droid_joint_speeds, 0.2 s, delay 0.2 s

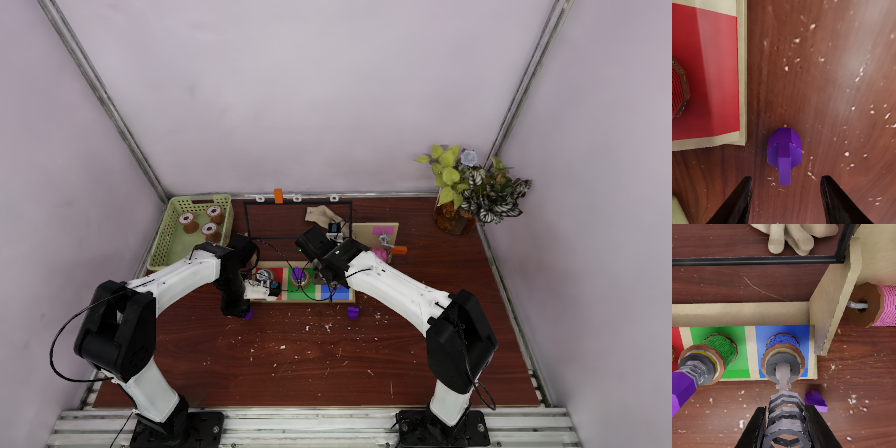R joints 46 99 84 -52 20 42, 330 -60 165, 50 -1 -87, -2 -100 0, 26. L joints -20 100 67 -56 -1 62, 286 198 61, 1 1 -100, -99 -12 -1, 49. Camera -112 -68 900, 63 0 -77, -1 -100 -1

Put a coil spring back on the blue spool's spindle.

[-0.08, 0.15, 0.19, -0.14, -0.14, -0.05, 1.00, 0.00, 0.00, 0.00, 0.00, 0.00, 0.00, 0.46]
